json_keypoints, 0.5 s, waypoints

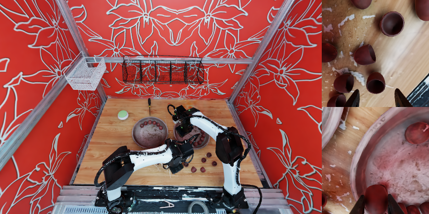R 362 -87 69, 7 4 -100, 54 -84 0, 28. L 155 -17 62, 6 -9 -99, -87 -49 -1, 48. Camera -92 60 861, 66 0 -75, 1 -100 1
{"right": {"points": [353.8, -91.9, 188.8, 348.5, -66.6, 69.2, 374.8, -107.2, 69.2]}, "left": {"points": [148.0, -6.7, 180.9, 124.9, -33.9, 61.4, 184.5, -0.7, 61.8]}}

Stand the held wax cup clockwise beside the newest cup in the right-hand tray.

{"right": {"points": [355.1, -91.8, 185.5, 352.5, -69.5, 65.6, 375.4, -106.2, 66.1]}, "left": {"points": [150.1, -4.9, 181.5, 124.2, -28.4, 61.8, 182.8, 4.9, 61.6]}}
